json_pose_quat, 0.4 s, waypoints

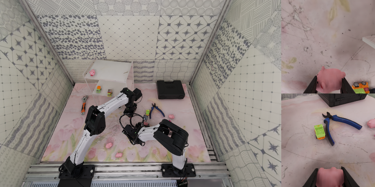R 287 -116 47, 78 -35 -52, -41 -91 0, 39. L 357 -8 64, -2 -1 -100, 93 -38 -1, 37. Camera -119 -69 903, 63 -1 -77, -1 -100 1
{"right": {"position": [0.287, -0.116, 0.047], "rotation": [0.102, 0.853, -0.184, 0.479], "gripper": 0.039}, "left": {"position": [0.357, -0.008, 0.064], "rotation": [0.001, 0.830, 0.558, -0.011], "gripper": 0.037}}

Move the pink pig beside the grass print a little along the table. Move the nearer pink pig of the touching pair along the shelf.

{"right": {"position": [0.278, -0.105, 0.075], "rotation": [0.011, 0.904, -0.311, 0.294], "gripper": 0.033}, "left": {"position": [0.376, 0.088, 0.128], "rotation": [0.006, 0.847, 0.477, 0.234], "gripper": 0.033}}
